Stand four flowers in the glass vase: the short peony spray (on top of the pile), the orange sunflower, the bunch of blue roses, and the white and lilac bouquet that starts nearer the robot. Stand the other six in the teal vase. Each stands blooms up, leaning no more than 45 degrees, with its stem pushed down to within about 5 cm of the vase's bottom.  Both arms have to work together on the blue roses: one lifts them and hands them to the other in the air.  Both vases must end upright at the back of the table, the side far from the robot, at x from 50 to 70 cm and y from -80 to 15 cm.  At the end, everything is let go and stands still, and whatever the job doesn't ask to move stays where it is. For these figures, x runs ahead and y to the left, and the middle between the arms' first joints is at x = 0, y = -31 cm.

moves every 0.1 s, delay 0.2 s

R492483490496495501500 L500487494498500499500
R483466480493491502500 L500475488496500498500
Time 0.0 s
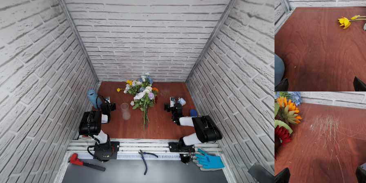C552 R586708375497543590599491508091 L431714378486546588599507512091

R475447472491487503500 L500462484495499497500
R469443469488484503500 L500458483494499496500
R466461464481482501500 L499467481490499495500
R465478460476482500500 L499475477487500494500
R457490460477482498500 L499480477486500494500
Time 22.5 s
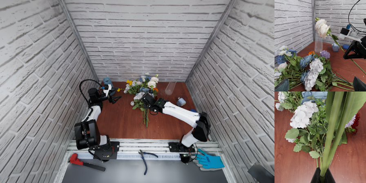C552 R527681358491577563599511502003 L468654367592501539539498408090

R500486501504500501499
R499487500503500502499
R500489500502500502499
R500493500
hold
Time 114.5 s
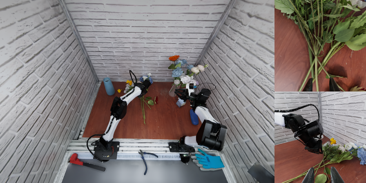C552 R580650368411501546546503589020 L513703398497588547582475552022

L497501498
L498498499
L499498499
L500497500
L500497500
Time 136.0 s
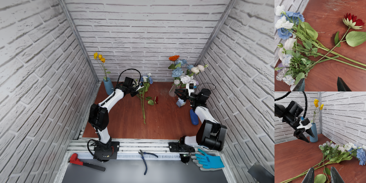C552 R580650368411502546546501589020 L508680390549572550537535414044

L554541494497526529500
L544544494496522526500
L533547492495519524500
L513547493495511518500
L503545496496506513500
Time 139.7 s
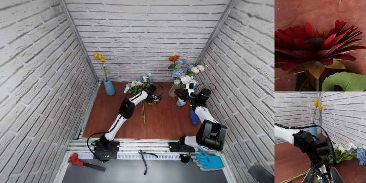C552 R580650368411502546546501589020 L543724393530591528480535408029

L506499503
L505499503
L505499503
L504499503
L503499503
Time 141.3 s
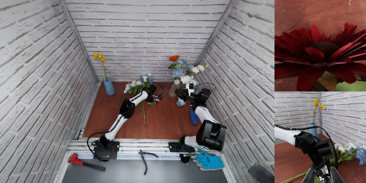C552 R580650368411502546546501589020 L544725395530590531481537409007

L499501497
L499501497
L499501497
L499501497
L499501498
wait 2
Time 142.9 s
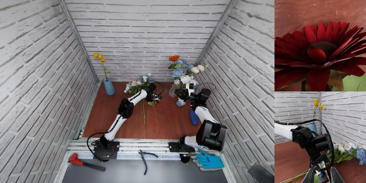C552 R580650368411502546546501589020 L542715391535590526482533407003

L469419501505491476498
L462419504509488475498
L454418508513484474498
L452412514516482473498
L451410516518480473498
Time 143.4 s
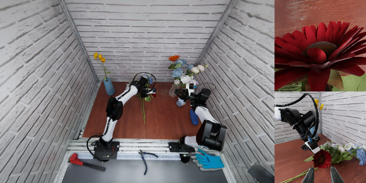C552 R580650368411502546546501589020 L528691389551581530501534406003

L449411515518480473498
L448413513518480474498
L446413512518480475498
L445413510518480475498
L444414509517480475498
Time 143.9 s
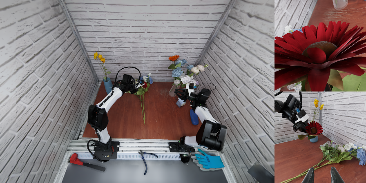C552 R580650368411502546546501589020 L505665391559560555536541416003

L443415507517480476498
L442416507517481476498
L443420509517480476498
L444424511517480476498
L447430518518478475498
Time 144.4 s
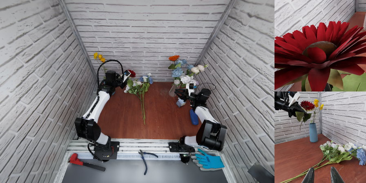C552 R580650368411502546546501589020 L480640394552535578568538437003

L448434523518477475498
L448436527519475475498
L445436530520474474498
L443436532520472474498
L440432532521471474498
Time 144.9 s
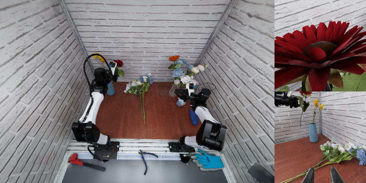C552 R580650368411502546546501589020 L461624401535512593591521463003

L440429528522471475498
L438429525523472476498
L440442522520476480498
L442455520517480483498
L447472518513486489498
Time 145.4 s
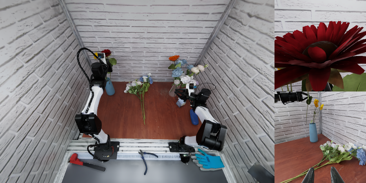C552 R580650368411502546546501589020 L443610416505493600600497495003

L451482517511491494498
L466483509510494497498
L481478502510496499498
L495471496510499500498
L499468494511499501498
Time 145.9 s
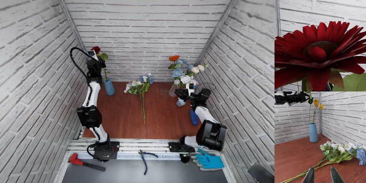C552 R580650368411502546546501589020 L424611424488490599598485510003

L499470494510499501498
L499470495510499501498
L499474495508499501498
L498482497506499501498
L498494499
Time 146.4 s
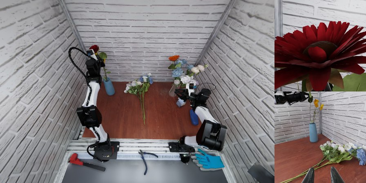C552 R580650368411502546546501589020 L424606424488484598598484510003

L498503502
L498506502
L498506502
L498506502
L499506502
L499505502
L499505501
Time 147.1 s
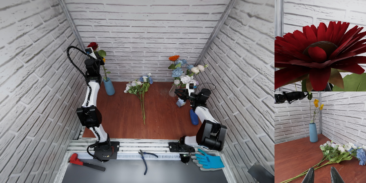C552 R580650368411502546546501589020 L424602423488479597598484509003

L499504501
L500504501
L500503501
L503512503498500500498
L505521505497500501498
L505529505497500501498
L507528503
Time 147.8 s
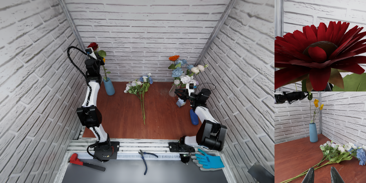C552 R580650368411502546546501589020 L424604423488481597598484509003

L506524500
L505520497504500502498
L504519494505500502498
L504518491507500502498
L504518490508500502498
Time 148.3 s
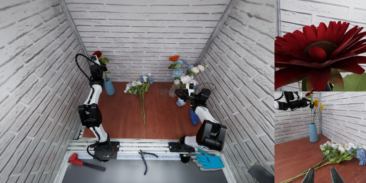C552 R580650368411502546546501589020 L424622426487489599598484511003

L504518489508500502498
L505514491508500503498
L505513494507500503498
L506516499504500504498
L507524504501501505498
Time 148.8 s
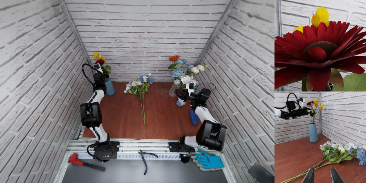C552 R580650368411502546546501589020 L425640425487491599598484512003

L508533508498501505498
L508538509496500505498
L508534509496500505498
L507528507497500505498
L505521505499500504498
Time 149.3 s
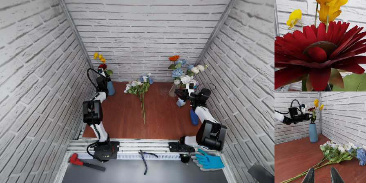C552 R580650368411502546546501589020 L426654427488495599599488512003

L504520504498500504498
L503514503499500503498
L503508501
L502504500
L502504500
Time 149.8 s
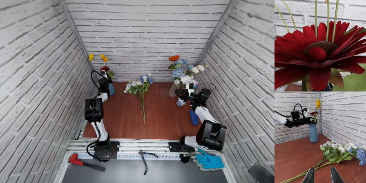C552 R580650368411502546546501589020 L428661429488498599599492512003

L502504500
L502504500
L502504500
L502503500
hold
hold
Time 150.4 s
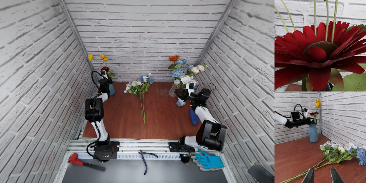C552 R580650368411502546546501589020 L428662429488498599599493512003

hold
hold
L500499500500500500514
L500499500500500500512
L500499500500500500509
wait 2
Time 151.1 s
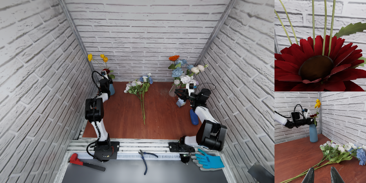C552 R580650368411502546546501589020 L428663430488498599599493512014

hold
L501499487
L502499475
L507496460499500501500
L511489451499501501500
L524483452494503503500
